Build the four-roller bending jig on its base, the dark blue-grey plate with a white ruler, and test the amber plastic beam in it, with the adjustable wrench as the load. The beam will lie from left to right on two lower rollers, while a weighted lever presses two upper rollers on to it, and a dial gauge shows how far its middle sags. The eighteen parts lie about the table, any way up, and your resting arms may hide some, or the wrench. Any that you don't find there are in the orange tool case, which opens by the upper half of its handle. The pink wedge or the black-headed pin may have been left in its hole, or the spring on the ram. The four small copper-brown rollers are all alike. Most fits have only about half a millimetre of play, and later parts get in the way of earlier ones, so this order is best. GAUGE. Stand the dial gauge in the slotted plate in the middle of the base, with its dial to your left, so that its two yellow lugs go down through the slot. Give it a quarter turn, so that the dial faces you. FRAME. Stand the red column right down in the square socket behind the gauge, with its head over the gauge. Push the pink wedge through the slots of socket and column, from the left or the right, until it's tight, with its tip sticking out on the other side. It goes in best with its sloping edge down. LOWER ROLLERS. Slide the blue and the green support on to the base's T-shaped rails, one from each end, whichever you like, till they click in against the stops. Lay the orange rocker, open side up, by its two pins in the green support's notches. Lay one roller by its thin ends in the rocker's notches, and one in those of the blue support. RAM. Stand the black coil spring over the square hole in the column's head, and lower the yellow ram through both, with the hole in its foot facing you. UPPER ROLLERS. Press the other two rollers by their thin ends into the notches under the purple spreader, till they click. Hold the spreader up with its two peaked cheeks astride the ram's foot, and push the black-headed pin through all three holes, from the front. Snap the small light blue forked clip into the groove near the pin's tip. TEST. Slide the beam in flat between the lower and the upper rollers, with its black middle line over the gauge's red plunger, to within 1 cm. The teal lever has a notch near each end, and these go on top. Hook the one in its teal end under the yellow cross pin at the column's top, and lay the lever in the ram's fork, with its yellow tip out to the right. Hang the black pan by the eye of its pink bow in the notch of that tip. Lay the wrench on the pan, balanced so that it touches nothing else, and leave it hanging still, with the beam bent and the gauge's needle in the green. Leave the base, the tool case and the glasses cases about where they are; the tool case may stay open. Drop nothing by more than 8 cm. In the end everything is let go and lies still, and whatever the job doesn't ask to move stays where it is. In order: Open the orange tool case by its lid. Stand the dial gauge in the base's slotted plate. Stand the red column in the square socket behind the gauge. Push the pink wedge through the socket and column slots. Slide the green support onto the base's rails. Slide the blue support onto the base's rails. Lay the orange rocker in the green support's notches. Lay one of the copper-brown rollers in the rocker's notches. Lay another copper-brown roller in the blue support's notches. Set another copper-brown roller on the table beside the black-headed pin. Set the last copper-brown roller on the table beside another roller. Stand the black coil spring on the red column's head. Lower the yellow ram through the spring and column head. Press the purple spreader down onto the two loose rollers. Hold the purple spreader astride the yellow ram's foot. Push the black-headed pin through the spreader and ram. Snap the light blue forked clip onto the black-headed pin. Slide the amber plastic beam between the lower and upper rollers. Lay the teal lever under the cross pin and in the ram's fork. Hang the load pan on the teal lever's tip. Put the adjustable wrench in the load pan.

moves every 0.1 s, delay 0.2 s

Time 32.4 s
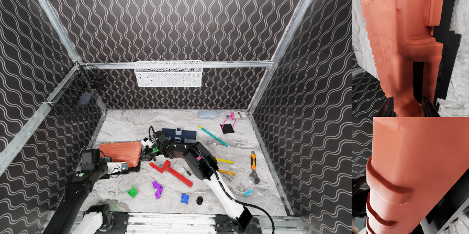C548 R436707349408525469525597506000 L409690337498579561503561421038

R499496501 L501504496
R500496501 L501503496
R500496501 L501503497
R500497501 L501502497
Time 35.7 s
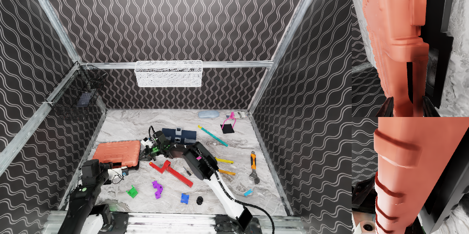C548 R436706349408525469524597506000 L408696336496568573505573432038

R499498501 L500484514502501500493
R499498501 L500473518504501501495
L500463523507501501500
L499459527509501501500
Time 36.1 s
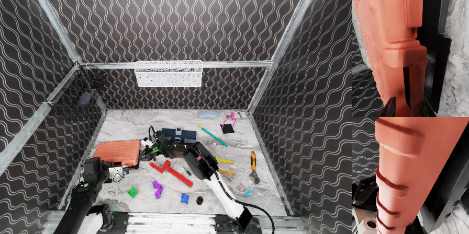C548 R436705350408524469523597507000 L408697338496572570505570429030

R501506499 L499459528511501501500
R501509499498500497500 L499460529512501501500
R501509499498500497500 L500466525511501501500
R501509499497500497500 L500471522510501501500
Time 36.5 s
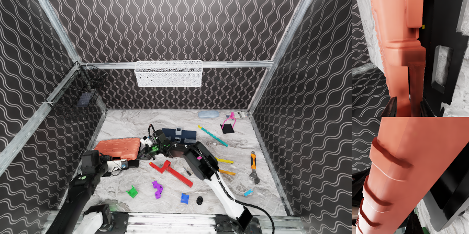C548 R436703350408523469521597509000 L407688343496569572505572431030

R501509499497500497500 L501477518509501501500
R501509499498500498500 L501481514508501501500
R501509499 L501484512508501501500
R501508499 L501485511507501501500
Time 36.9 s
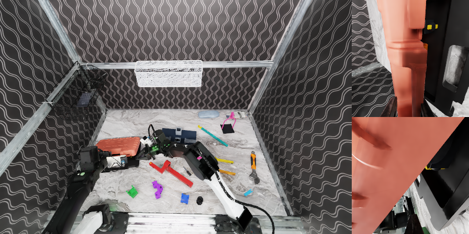C548 R436703350408524469522597508000 L407685346496567574505574433029

R501508499 L500485511507501501500
R501508499 L500485511507501501500
R501507499 L500486510507501501500
R501507499 L501489508505501501500
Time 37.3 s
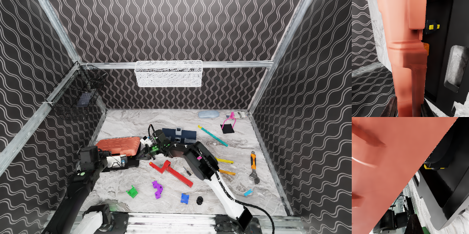C548 R436703350408524469522597508000 L407684347496566575504575434029

R501507499 L501494504503501500500
R501507499
R501506499 L501502499
R501503500 L501504498
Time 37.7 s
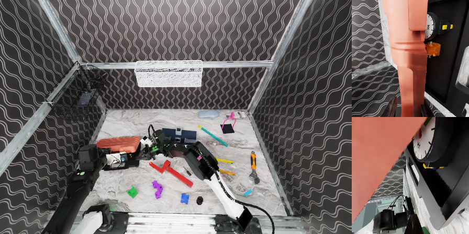C548 R436705350408524469523597508000 L407680350496561579504579439029

L501504498
L501503498
L501504498
L501503498
L501503498
L501503498
L500503498
L500503498
L500503498
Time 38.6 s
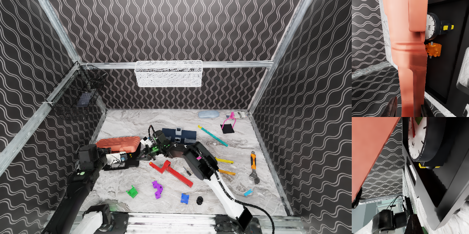C548 R436705350408524469523597508000 L408680350496561579504579439029

L500503498
L500503498
L499503498
L499502498
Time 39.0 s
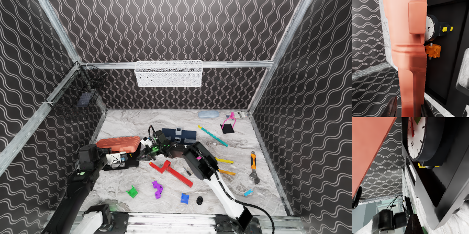C548 R436705350408524468523597508000 L408680349497562579503579439029

L499502498499500501495
L500502499499500501495
L499501499500500501492
L499500500500499500492
L498500501501499500492
L499499501501499500492
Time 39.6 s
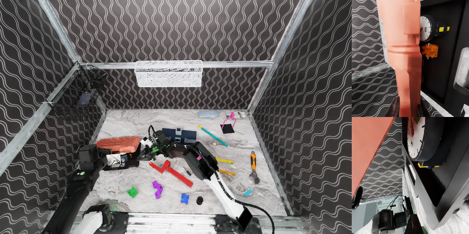C548 R436705349408524468523597508000 L408681349497563578503578437019

L499499501501499500493
L499499501501499500494
L499499501501499500495
L499499501501499500495
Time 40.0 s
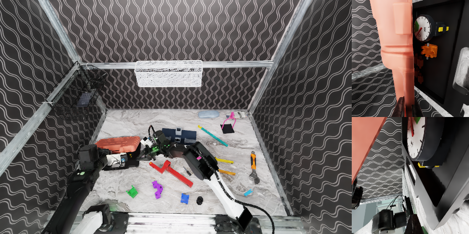C548 R436705349408524468523597508000 L408681349497563578503578437010

L499499501501499501495
L499500500500500501495
L498501499499500502506
L499501499
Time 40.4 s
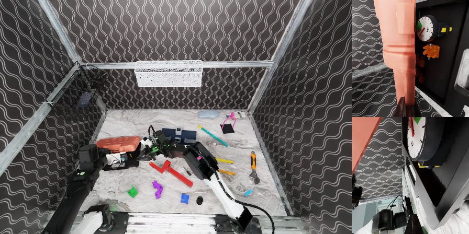C548 R436705349408524468523597508000 L408681349497562579505579438008

L499502499
hold
hold
hold
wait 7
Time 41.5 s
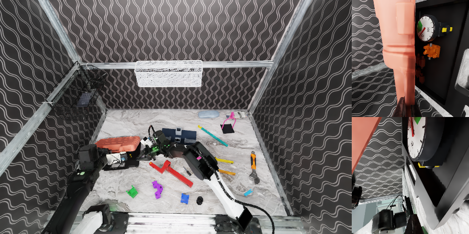C548 R436705349408524468523597508000 L408680349497562579504579439009

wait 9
R504499501 L500503496498500500500
R508498502 L499504493497500500500
R515495504 L500504488495500499500
R520491507 L500504484494500499500
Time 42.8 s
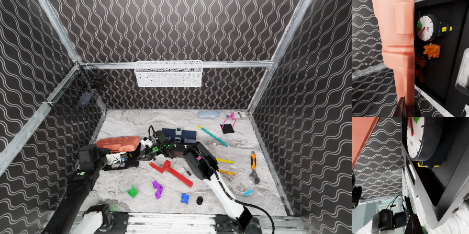C548 R437706349409525468523597507000 L408680349497562579504579438009

R525483511 L501502480492500499500
R527476512503500502500 L501501478491500498500
R530464510506502502500 L501498481489499497500
R533458508508504502500 L501496483487499497500
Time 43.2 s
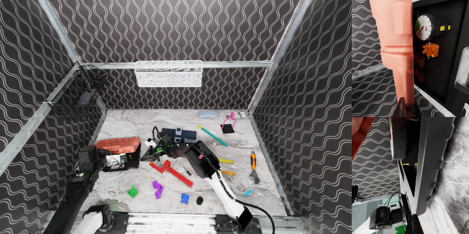C548 R445708352408526469525597505000 L408680346497565576502576435009

R525463504507503501500 L501498487489499497500
R525463503508505501500 L501497492489499496500
R528466501509506500500 L501497495489499496500
R535468499508508499500 L501495497487499496500
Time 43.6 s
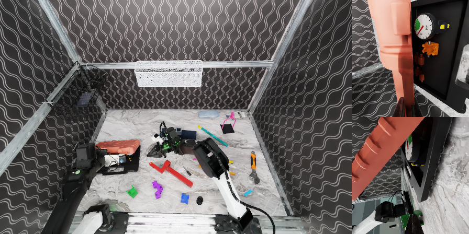C548 R453700354407526474524597510000 L408678345497570572502572430009

R536464502510509500500 L501493500487498496500
R537463505511510500500 L502495501486498496500
R538465505512511499500 L502495501486498496500
R525474504509508499500 L501499497489497496500
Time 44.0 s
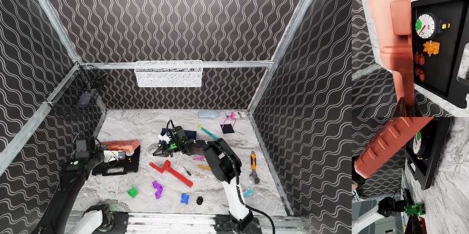C548 R467691352405528483526596515000 L407674348498578563502563422009

R526477503509508499500 L501499497489497497500
R530479502508508498500 L502498498488497496500
R539478499508509498500 L503496502486498496500
R529478503508508499500 L503498498488498496500
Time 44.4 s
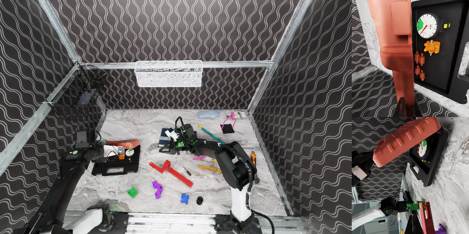C548 R474686352405529491527594519000 L407672350498582558502558418009

R530477502509508499500 L504499497488498497500
R532480500508508498500 L505499498488498496500
R539481497508509497500 L506496502486498496500
R530482500507508498500 L506499498488498496500
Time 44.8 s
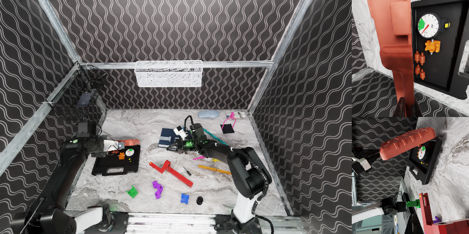C548 R486680351404530501529592525000 L407670354498587549502550413009

R530482500508508498500 L508499497488499496500
R533485498507508498500 L509499498488499496500
R540485496507509498500 L510497503486499496500
R531486498506507498500 L510499499488499496500
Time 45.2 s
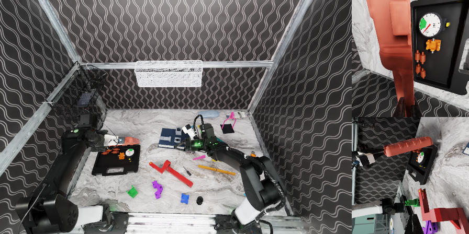C548 R497675351405529511532590530000 L407668358497591542501542409009

R530486498507507499500 L511499498489499495500
R533488496507507499500 L511499499489499495500
R540488493507508499500 L512498502488499494500
R545484494509508499500 L512498502490499494500
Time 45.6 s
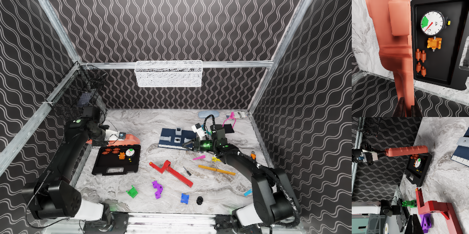C548 R506671351406529520534588533000 L407667361497593537500537407009

R543483493510507499500 L512499501493499494500
R542487491509507499500 L512499501495499494500
R541490490508507500500 L512499499496499494500
R542491490508507500500 L512499498497499494500
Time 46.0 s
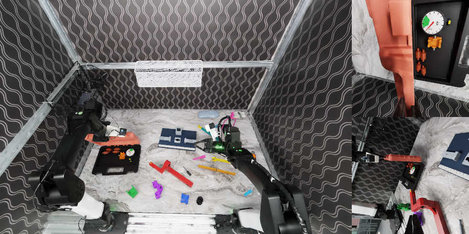C548 R522666352410527535540583539000 L407666364496595531500531405009

R541491491509506500500 L512500497498499494500
R540492491509506500500 L512500496498499494500
R540494491509506500500 L512500496498499494500
R535495490508505500500 L512500496498499494500
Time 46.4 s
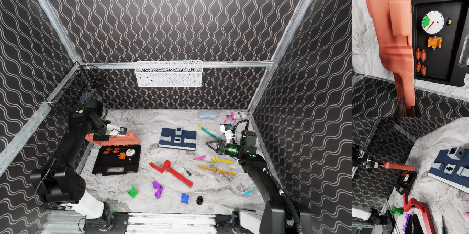C548 R537663351415523547545579542000 L407666365496595530500530405009

R532496491508505500500 L511500496498499494500
R526498491506504500500 L509500497498498495500
R522498492505503501500 L508500497498498495500
R513498493504501501500 L506500498499498496500
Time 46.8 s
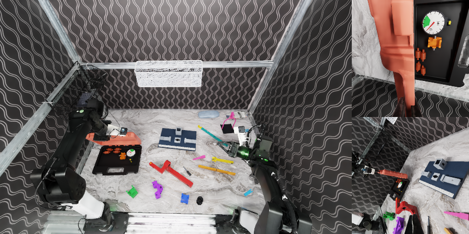C548 R550663351420519557550575544000 L409665364498595530499530405009

R509499494503501501500 L504500498499499497500
R508500494501501501500 L503500498
R510500496501502501500 L503500498
R509499496 L503500498
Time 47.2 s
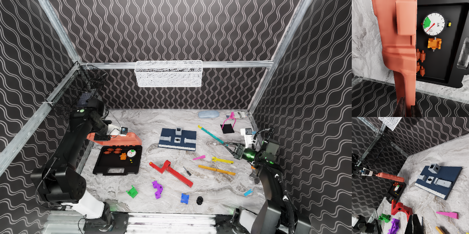C548 R555663350422517560552572546000 L409665364499596529500529404009

R507500496500501502500 L503501498
R506501497499501502500 L502501499
R507501498499502502500
R506502498
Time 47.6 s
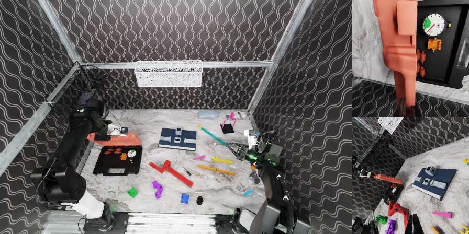C548 R559663350424516563553571546000 L410665364500596529501529404009

R504501498
R501501498
R499500497
R499499497
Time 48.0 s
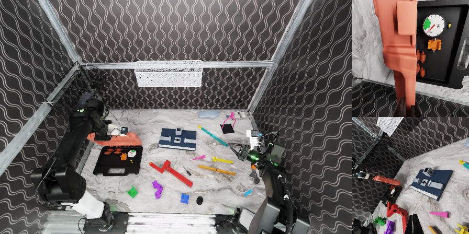C548 R561664350425516564554571545000 L410665364500596529501529404009

R499499497
R499499497498500502500
R499499498
R499499498
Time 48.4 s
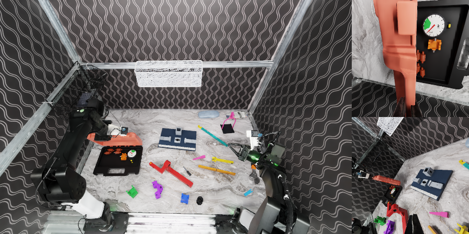C548 R561664349425516564554571545000 L410665364500596529501529404009

R499499499
hold
hold
hold
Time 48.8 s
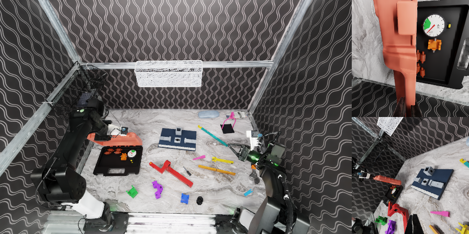C548 R561664349425516564553572545000 L410665364500596529501529404009

L499500503503500500514
L499500506505500501508
L497501511510501502510
L491497519516500506500
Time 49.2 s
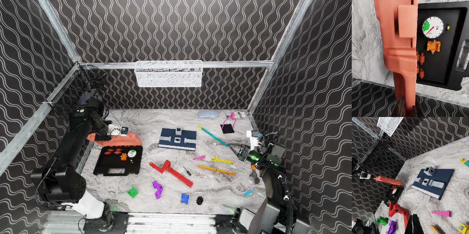C548 R560663349425516564553573544000 L412667362504597526503526403019

L487492525524500508506
L486487531529499508500
L484481532534499508500
L483476534538498509500
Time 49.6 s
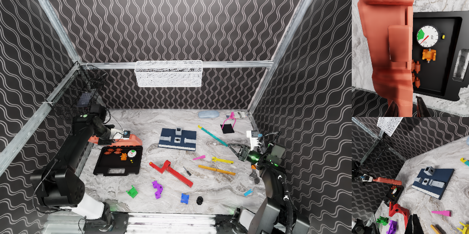C548 R560664349425516564553573544000 L414672361507595531503531405025

L483472534541498509500
L483468534542497510500
L483465534543497509500
L482462533544496509500
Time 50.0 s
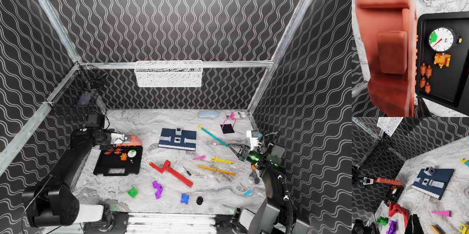C548 R560663349425516564553573544000 L415674362508585553503553415025

L482459531544495509500
L481456529545494509500
L480452528546493509500
L480448529548493508500
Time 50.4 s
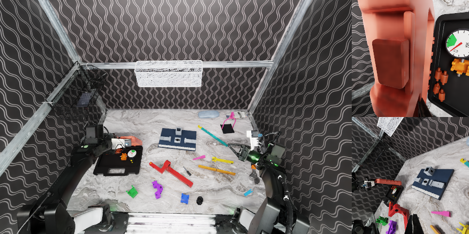C548 R560663349425515564553572544000 L415675363509569572502572431026

L480446528549493508500
L480442526549492508500
L480441523543492508500
L480440521537492508500
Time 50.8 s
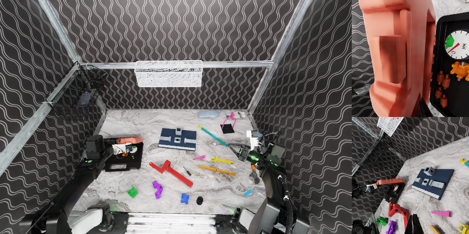C548 R560663349425515564553572544000 L415679364509551586503586449026

L480440520532492508500
L480441519530492507500
L480441519528491507500
L480440519527491507500
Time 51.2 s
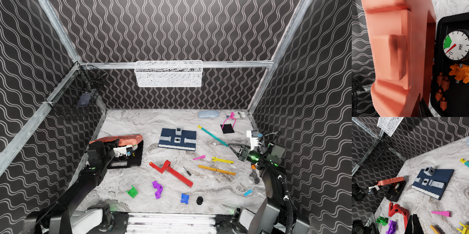C548 R560663349425515564553572544000 L415681364509543590504590456026

L480440519527491507500
L480440519526491507500
L480440519526491507500
L480440518526491507500
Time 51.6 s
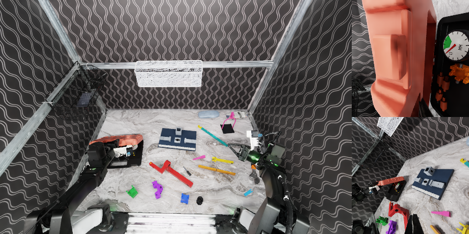C548 R560663349425515564553572544000 L415681364509542590504590457026

L480440518526492507500
L482440518526492507500
L483441518526493507500
L487441518525494507500
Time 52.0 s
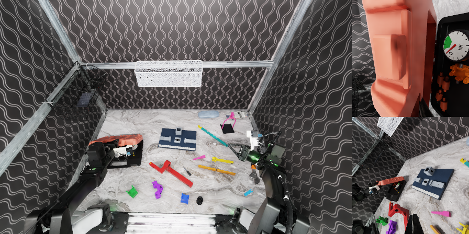C548 R560663349425515564553572544000 L414681365507542590504591458026

L492442517525497506500
L496443517524499505500
L498444516524500505500
L499446516523501504500
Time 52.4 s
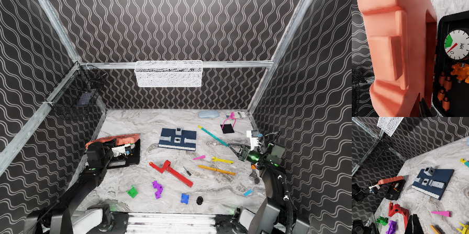C548 R560663349425515564553572544000 L411680365502541591504591459027

L500448515522501504500
L500452513520501503500
L500457511518501503500
L501464509515501502500
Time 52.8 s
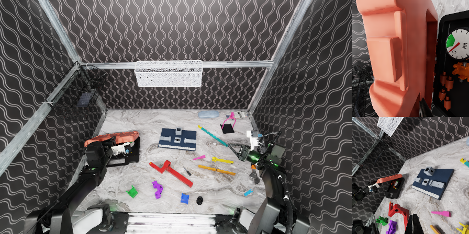C548 R560663349425515564553572544000 L411675367501534594502594466028

L501472506513501501500
L501478504510501500500
L501484503508501500500
L501488502506501500500
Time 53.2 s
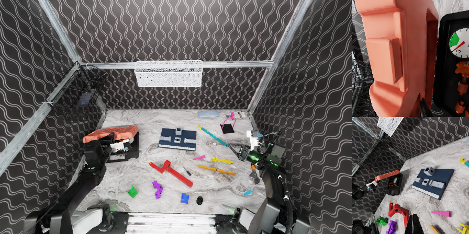C548 R560663349425515564553572544000 L410670369501527596500596473028

L502490502505501500500
L501491502505500499500
L501491502505500499500
L501491502505500499500
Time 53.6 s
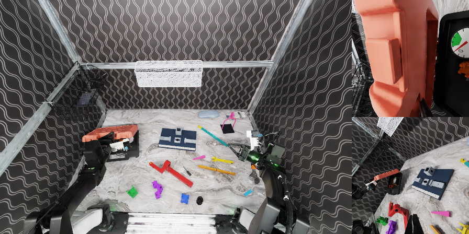C548 R560663349425515564553572544000 L410669369501526597500597474028

L501491502505500500500
L501491502505500500500
L501491502505500500500
L501491502504500500500
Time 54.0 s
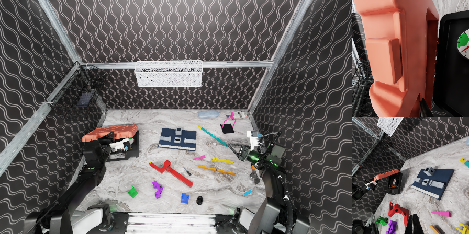C548 R560663349425515564553572544000 L410669369501525597501597475028

L500492502504500500500
L500492502504500500500
L500492502504500500500
L501493501504500500500
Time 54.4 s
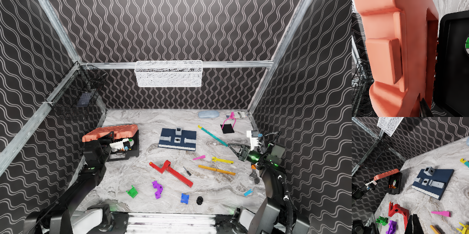C548 R560663349425515564553572544000 L410668369501525597501597475028

L501494500503500500500
L501496498
L502498496502501500500
L503501494500501500500
L505505492499502500500
L505509491497502499500
L506514490496502499500
L506517489494502499500
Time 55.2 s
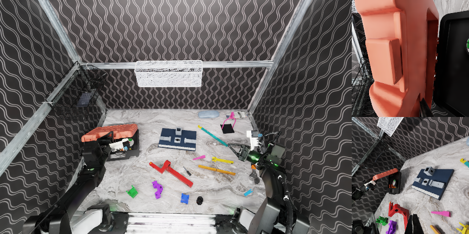C548 R560663349425515564553572544000 L411667368501523597501597477028

L506521488493502499500
L506524488491502498500
L507528487490502498500
L507531487488503498500
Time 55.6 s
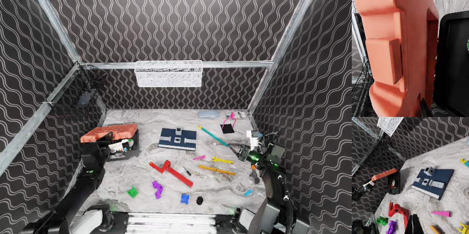C548 R560663349425516564553572544000 L411665366500521598501598479028

L508534485487503498500
L508537485486503497500
L509540484485503497500
L509543484484503497500
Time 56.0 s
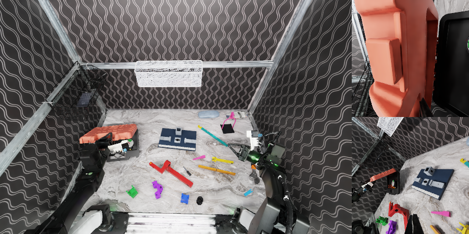C548 R560663349425516564553572544000 L411664364500520598501598480027

L509544484483504497500
L509546483482504497500
L509548483481504496500
L509549483481503496500
